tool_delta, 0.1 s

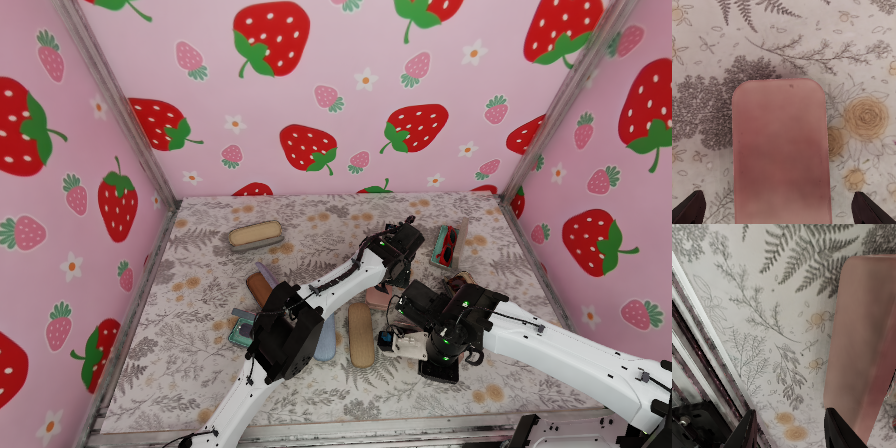R 207 693 211, 1 100 -1, 23 1 97, 41. L 138 744 469, 9 88 47, 98 2 -21, 88. Camera 805, 1 76 65, 100 -2 0

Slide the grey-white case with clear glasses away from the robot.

R500500500500500500499 L491501513500500498501
